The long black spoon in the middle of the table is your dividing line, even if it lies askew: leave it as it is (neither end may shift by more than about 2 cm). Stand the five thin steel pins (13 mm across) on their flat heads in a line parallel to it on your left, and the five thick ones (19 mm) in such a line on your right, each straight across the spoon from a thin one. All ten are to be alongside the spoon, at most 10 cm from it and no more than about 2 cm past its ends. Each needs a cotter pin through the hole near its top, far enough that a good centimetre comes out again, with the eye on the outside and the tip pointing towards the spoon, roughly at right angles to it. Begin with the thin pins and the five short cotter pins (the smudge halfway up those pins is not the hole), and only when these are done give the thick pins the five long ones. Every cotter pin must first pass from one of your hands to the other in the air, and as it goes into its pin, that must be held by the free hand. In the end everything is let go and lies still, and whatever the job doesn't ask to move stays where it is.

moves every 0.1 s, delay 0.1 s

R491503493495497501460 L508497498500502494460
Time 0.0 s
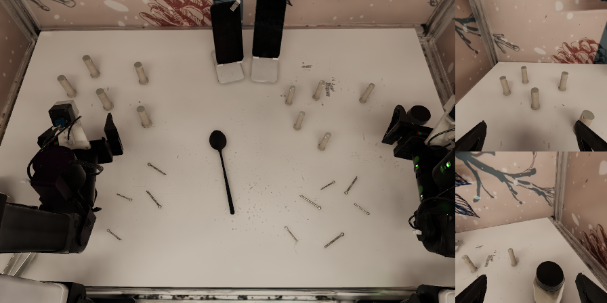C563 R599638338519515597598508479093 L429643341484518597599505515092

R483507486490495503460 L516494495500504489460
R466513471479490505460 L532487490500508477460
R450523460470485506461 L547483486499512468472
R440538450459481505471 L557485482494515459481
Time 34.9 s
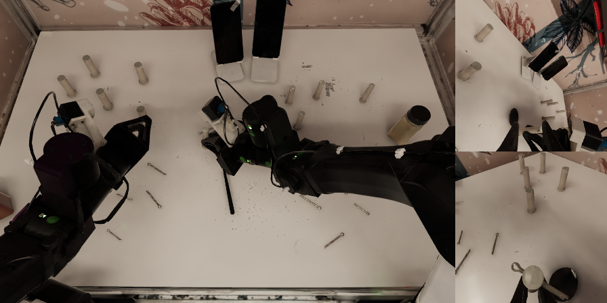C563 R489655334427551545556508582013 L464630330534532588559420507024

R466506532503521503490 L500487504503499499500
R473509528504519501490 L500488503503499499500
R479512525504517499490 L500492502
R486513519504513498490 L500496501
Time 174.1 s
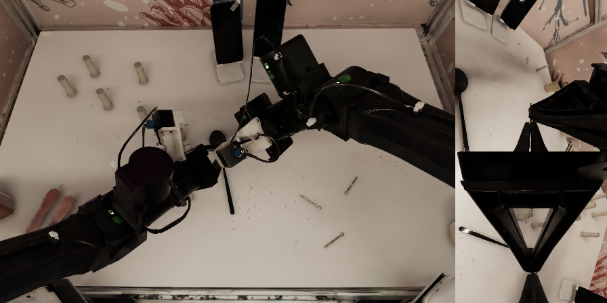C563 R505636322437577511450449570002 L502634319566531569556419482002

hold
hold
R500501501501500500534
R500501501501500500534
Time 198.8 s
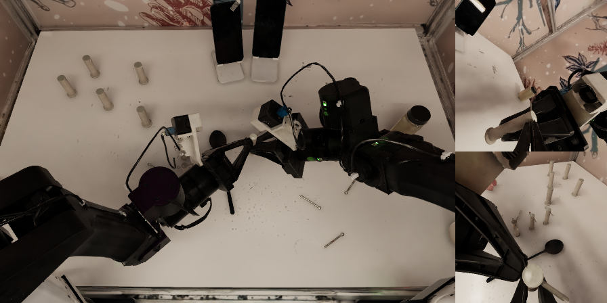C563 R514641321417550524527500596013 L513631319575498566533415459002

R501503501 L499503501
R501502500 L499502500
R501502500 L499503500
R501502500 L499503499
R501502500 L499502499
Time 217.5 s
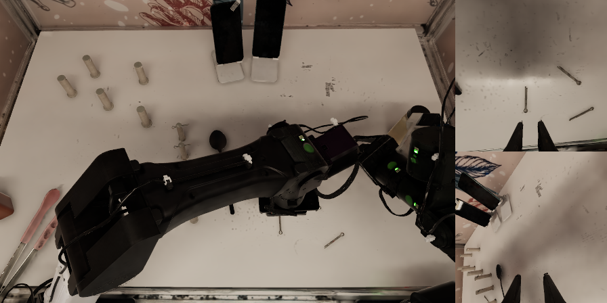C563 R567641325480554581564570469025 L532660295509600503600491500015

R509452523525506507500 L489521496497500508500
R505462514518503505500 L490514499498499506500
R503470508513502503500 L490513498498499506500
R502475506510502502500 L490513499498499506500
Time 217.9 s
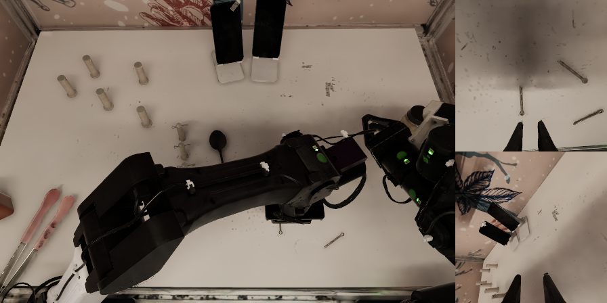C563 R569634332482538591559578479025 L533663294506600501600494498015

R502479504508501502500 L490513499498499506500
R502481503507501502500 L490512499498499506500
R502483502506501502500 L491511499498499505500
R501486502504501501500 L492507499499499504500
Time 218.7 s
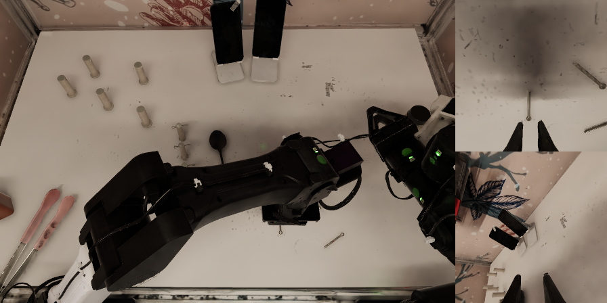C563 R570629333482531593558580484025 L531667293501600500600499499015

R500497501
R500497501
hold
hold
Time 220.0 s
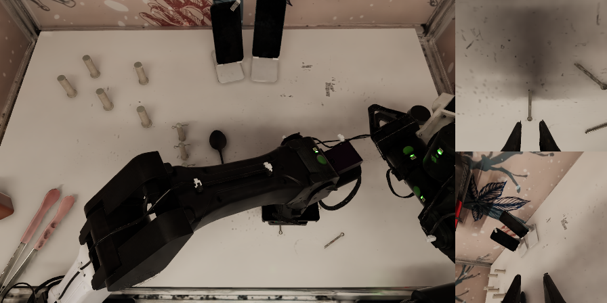C563 R570628333483531594557580484025 L530667293501600500600499499021

L500522501
L501518502
L502514502
L501509502
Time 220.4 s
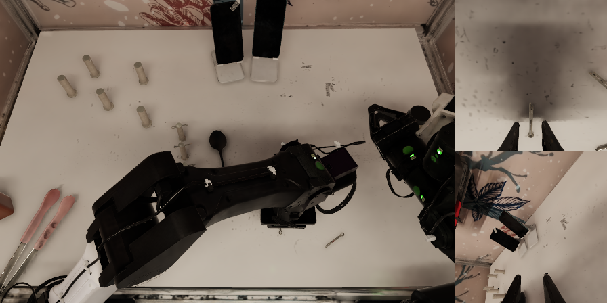C563 R570628333483531594558580484025 L530673293500600499600500499023

L500506501
L500504501
L500504501
L499504501
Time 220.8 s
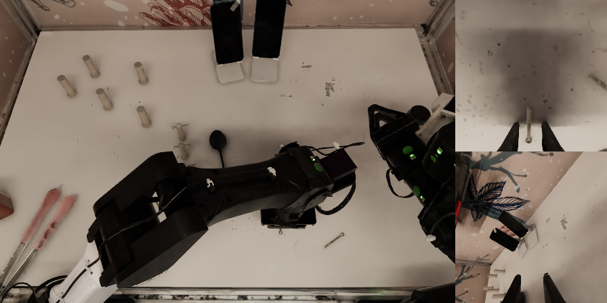C563 R570628333483531594558580484025 L531674293501600500600499499023

L499504501
L499503501
L498504500
L497503500
L498503500
L498503500
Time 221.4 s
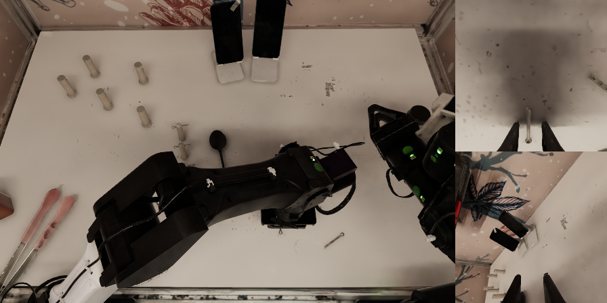C563 R570628333483531594558580484025 L531674293501600500600499498023

L498503500
L498503500
L498503500500500500476
L498503500500500500476
L499503500499500500491
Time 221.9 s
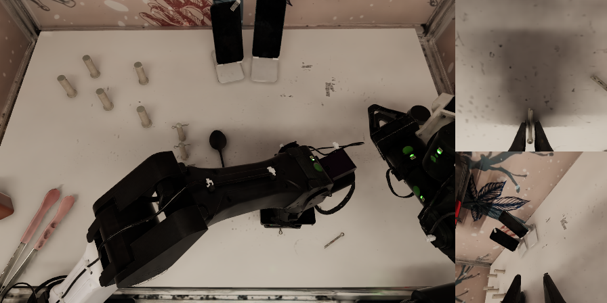C563 R570628333483531594558580484025 L530674294500600500600500498006

L499503499
L500503499
L499503499
L499503499
L499503499
L501490499
L502477499
R489501495500496500500 L495458513499489492498
R478502489500492500500 L489441526500478484498
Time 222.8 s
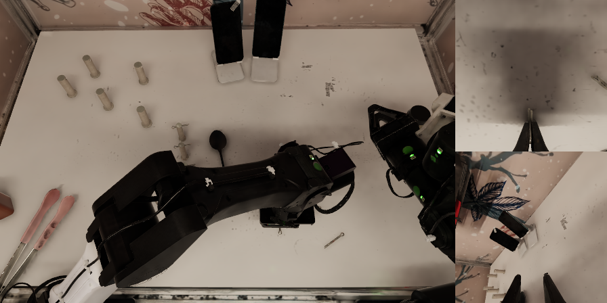C563 R570628333483531594558580484025 L530673294500600499600500499003

R455505478500484500500 L481430541499466473498
R437508469500477500500 L481421551501458465498
R425515461499472500500 L486422555501456460498
R423521458497471499500 L490428554500457458498
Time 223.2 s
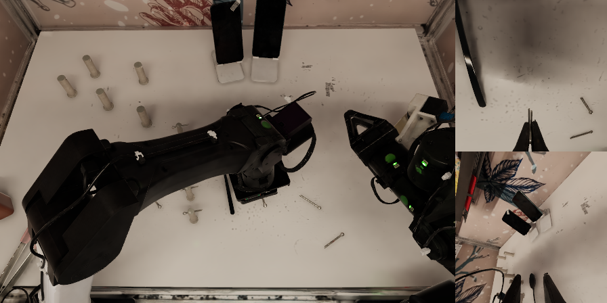C563 R554626327465529589559581497025 L518660307518598501593483533003

R430518462498474499500 L497435546499464460498
R437514467499477500500 L501437539498469462498
R454511480501484501500 L515443520500480470498
R465507491502490502500 L524450504502489478498
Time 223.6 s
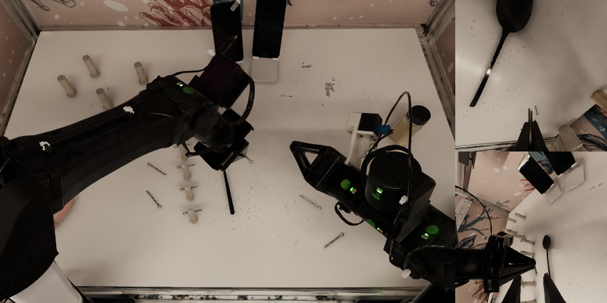C563 R531632316442533574559580511025 L510648323544589512563460566003

R476503503502495502500 L525459495503496485498
R480499509503497503500 L520466494503499489498
R483494513504499504500 L514470496503500491498
R483493513504499504500 L511471498504500492498
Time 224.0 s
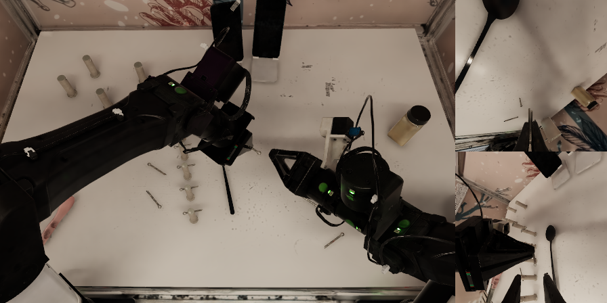C563 R524637316438535570560579513025 L513644323551585514554455571003

R488493508504499503500 L511471498504501492498
R493492503503499503500 L510471498504501492498
R496492500503499503500 L510474498504501493498
R497494499502499502500 L508481499503501495498
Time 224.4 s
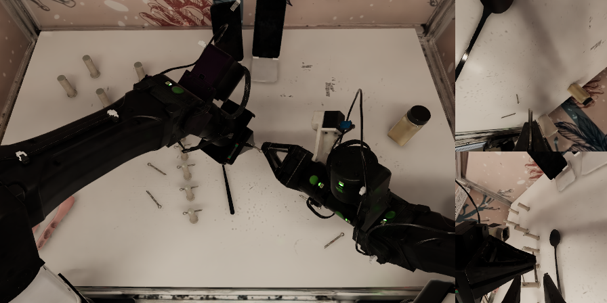C563 R521636319437533570559580515025 L514640323554583515552453571003

R497495498 L505490501502501497498
R497496498 L503496502
R498496499 L502497503
R499497499 L501497503
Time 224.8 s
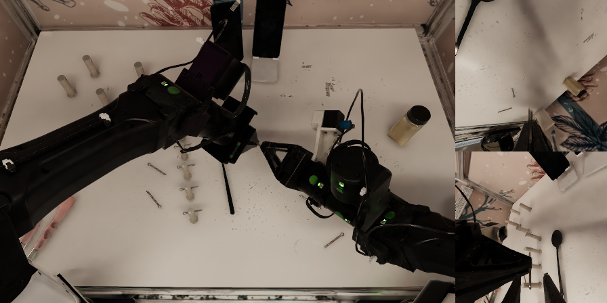C563 R520636319437532571558580516025 L516637322557581516551450570003

L501498503
hold
L499502501
L499503500
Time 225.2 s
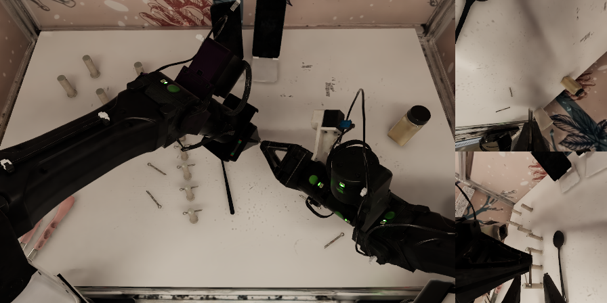C563 R520635319436531571557580516025 L516636322558580517551449569003

L499503500
L499503500
L499503500
L499503500
L499503500
L499502500
L500503499
R499501501500500500475 L500503499
R499501502500500500475 L499503500
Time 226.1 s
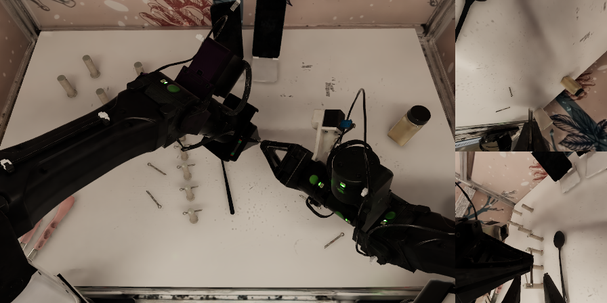C563 R520635319436531571557580516009 L516636323558580517551449569003

R499501502500500500491 L499502500
R499501502 L499502500
R499501502 L500502499
R499500502 L499502499
R499500502 L500502499
R499500502 L499502500
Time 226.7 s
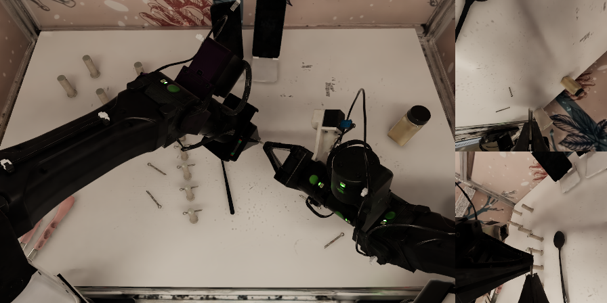C563 R520635319436531571557580517003 L516636323558580517551449569003

L499502499
L500502499
L500502499
hold
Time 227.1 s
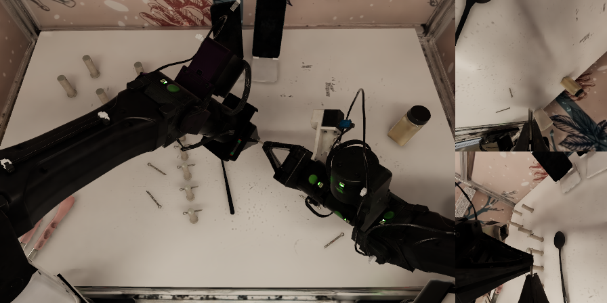C563 R520635319436530571557581517003 L516636323557580517551449569003

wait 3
L500501499499500500539
L500501499499500500539
L500501499499500500526
R501504498
R501504498
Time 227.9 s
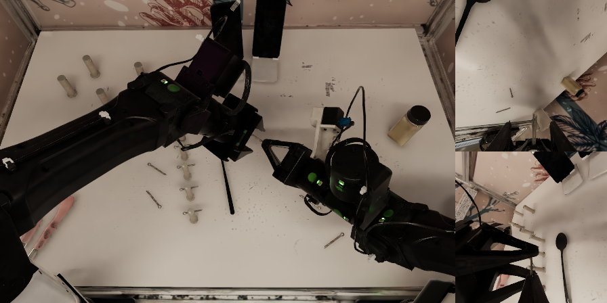C563 R519634320436529571556581517003 L516637323557580517551449569040

R501504498
R501504499
R501504499
R501504498 L490499505
R501504498 L482498510
R501504499 L464502516508503502500
R501504499 L449505521516507503500
R501504498 L444509516527513506500
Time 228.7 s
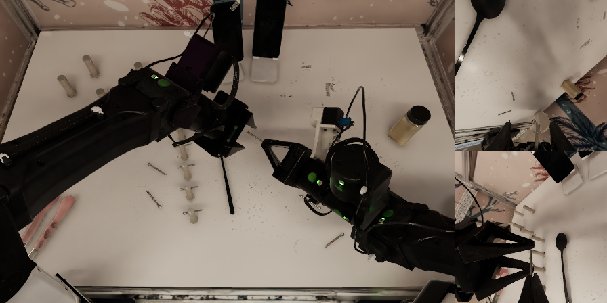C563 R519634320436530571556581517003 L510639326556581517551450570040

R502503499 L447503514538518507500
R501502499 L456498515543521509500
L460496519546520511500
L462496524546518514500
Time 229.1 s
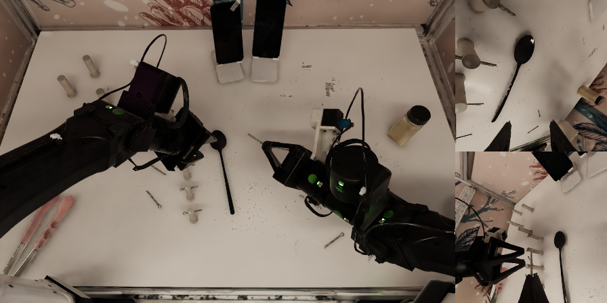C563 R520635319436531571557581517003 L491648325553580528564441549040

L461497525545515516500
L459496525545514520500
L456495527546513522500
L452495527546512527500
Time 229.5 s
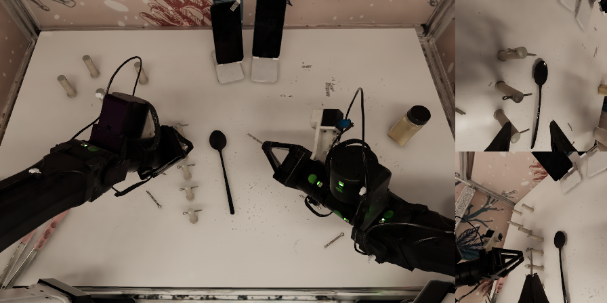C563 R520635319436531571557580517003 L478655326546576546578441518040

L451495528545511530500
L454491528542509531500
L458488528539507531500
L464485528535505528500
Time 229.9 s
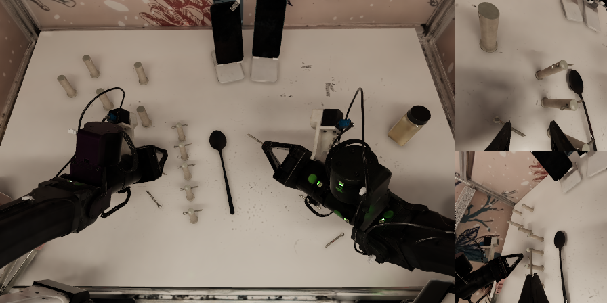C563 R520635319436531571557580517003 L461662328532568566593465492040

L468486526530504526500
L473488524525502521500
L478487523522501518500
L483488523519500514500
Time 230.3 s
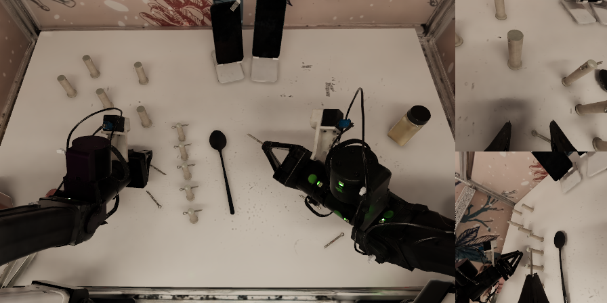C563 R520635319436531571557580517003 L454665331522562575598485484040

L487489522517500512500
L490489522514499508500
L493490520512499505500
L495488519511499503500
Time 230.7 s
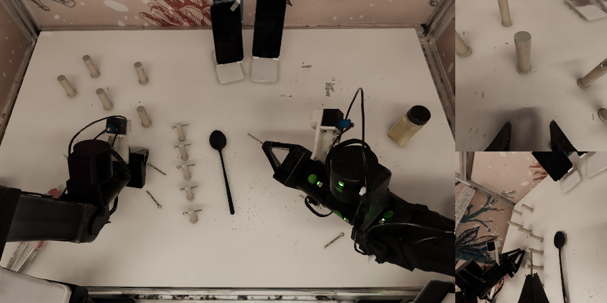C563 R520635319436531571557580516003 L451668334518558579598495481040

L496488518510498502500
L496485517510498502500
L497483516510498502500
L497481515510499502500
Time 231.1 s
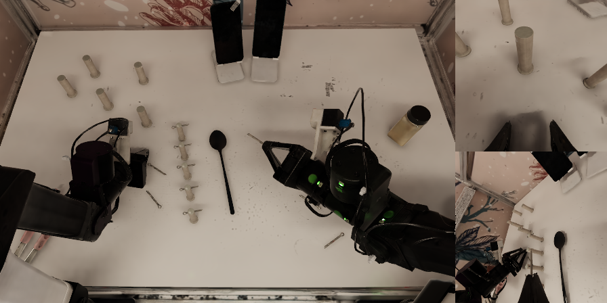C563 R520635319436531571557580517003 L451670335517558580598497482040

L497482514509499501500
L497484513508499501500
L497485512507499501500
L497486511506499501500
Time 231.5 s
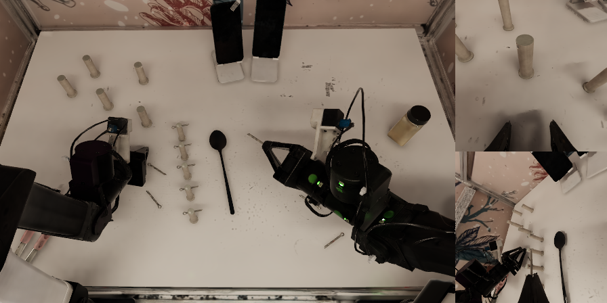C563 R520635319436531571557580517003 L450669336517555582598498481040

L498489509505499501500
L499493505503499501500
L499496502
hold
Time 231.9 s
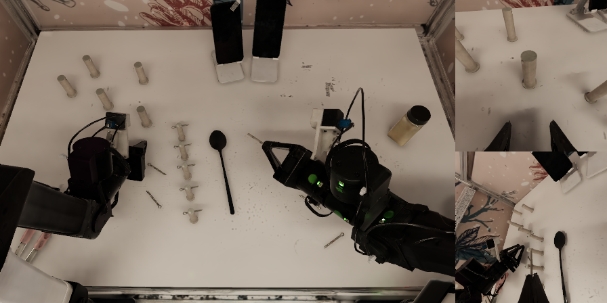C563 R520635319436531571557580517003 L450666339515552584598500482040

hold
hold
R501493492500497500498 L503502510
R503485483500495500498 L505505520
R503481478500494500498 L506510528
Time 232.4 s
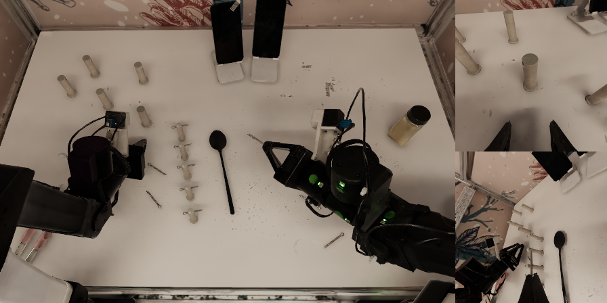C563 R520634319436530571557581517003 L450665341515550585598500483040

R502483477500492499498 L506516529497500500500
R500497484498494497498 L506514525497500500500
R499507491497495496498 L506511522
R497509495497496496498 L504512514497500500500
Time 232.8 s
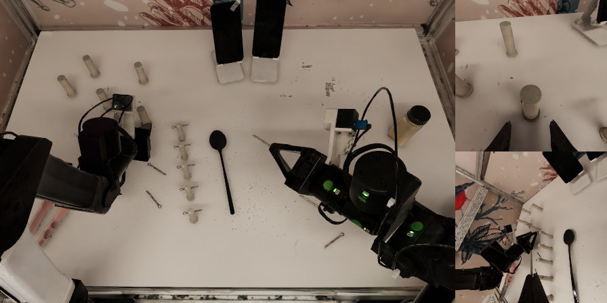C563 R522626313433527569554582521003 L452666352515549586599500483040

R497507497498497497498 L503515509496500500500
R496504498499497498498 L502516503495501500500
R496501498500497499498 L503515502495501500500
R496500499 L503513500495501500500
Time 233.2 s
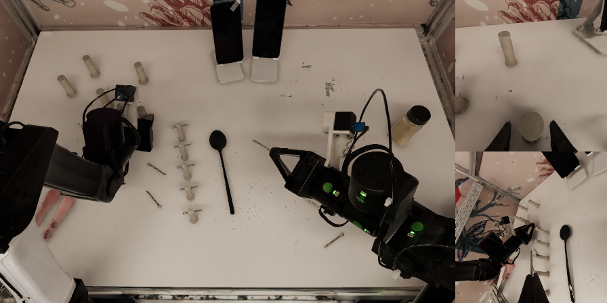C563 R522628313433530567556581519003 L452665357515547587599500483040

R497500499 L503514497495501500500
R498499500 L502516495495501500500
R499498501 L502516494494501500500
R499497501 L502516494495501500500
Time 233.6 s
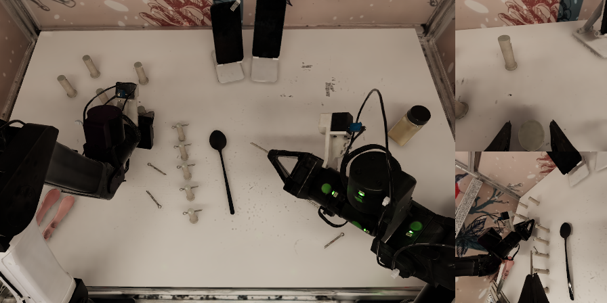C563 R521629312432531566556580520003 L453665358515547587599500483040

R500497501 L502515494495501500500
R500496502 L502513495496501500500
R500496501 L501508496497501500500
R500496501 L501504497
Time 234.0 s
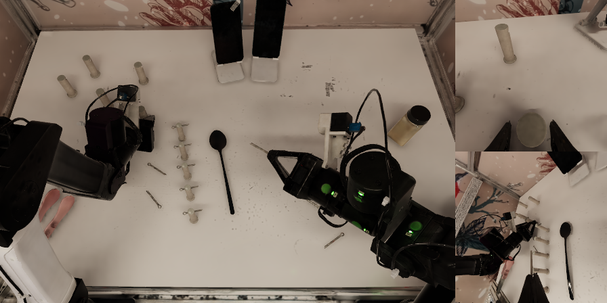C563 R521629312431531566556580520003 L452668357514550585599500483040

R500496501 L501502498
R500496501 L501501499
R500497501
R500498501
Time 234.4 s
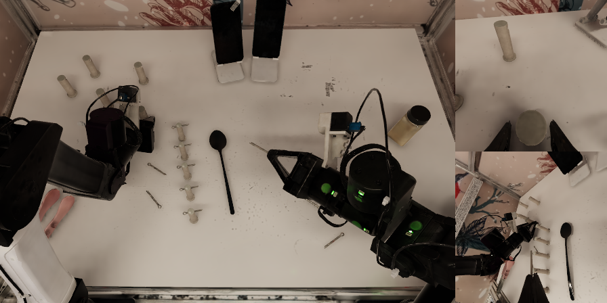C563 R521629312431531566556580520003 L452669357515551585599500483040

hold
hold
L500500499500500500460
L500500499500500500460
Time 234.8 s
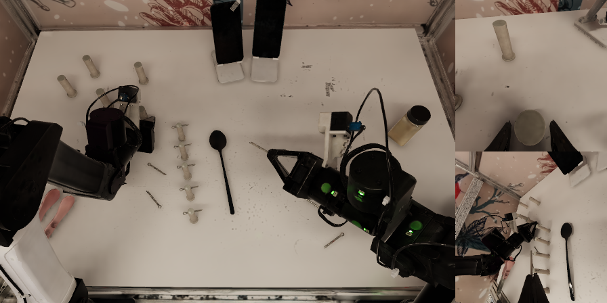C563 R521628312431531566556580520003 L453669357515551585598500482030

L500501499500499500481
L500500499500499500482
L499500499500499500482
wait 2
L500490499
L500479499
L503455498499502500490
L506431498501504500490
